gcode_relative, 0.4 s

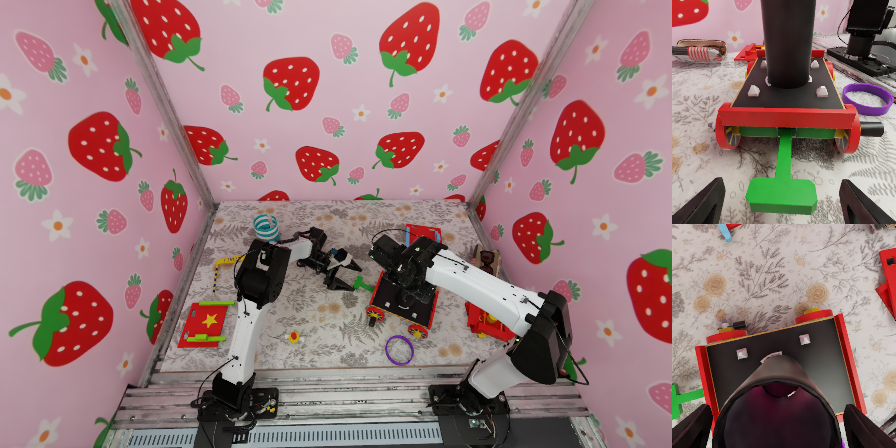R 262 -166 175, 38 -30 -87, -62 -79 0, 88. L 337 -15 68, -36 -90 -23, -93 38 -2, 76. Camera -132 66 863, 67 -2 -74, -2 -100 1

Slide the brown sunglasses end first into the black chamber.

T1 G91 G1 X-7.2 Y5.4 Z15.8 A-0.2 B-0.1 C0.3 S88.6
T2 G91 G1 X4.6 Y8.8 Z1.7 A0.1 B0.0 C-0.2 S76.4
